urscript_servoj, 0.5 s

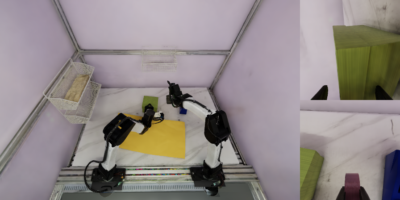R joints 25 111 90 -27 14 15, 492 -119 146, 68 5 -73, 8 -100 1, 18. L joints -39 118 55 42 -31 81, 451 50 76, 94 -10 -32, -32 7 -95, 62. Camera -122 60 885, 63 -1 -78, -1 -100 1
servoj([0.4395, 1.9454, 1.5681, -0.4672, 0.2465, 0.2638]) # right
rq_move(206) # right
servoj([-0.6739, 2.0610, 0.9539, 0.7342, -0.5475, 1.4119]) # left
rq_move(84) # left

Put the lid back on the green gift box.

rq_move(217) # right
servoj([-0.6734, 2.0646, 0.9573, 0.7279, -0.5446, 1.4067]) # left
rq_move(98) # left
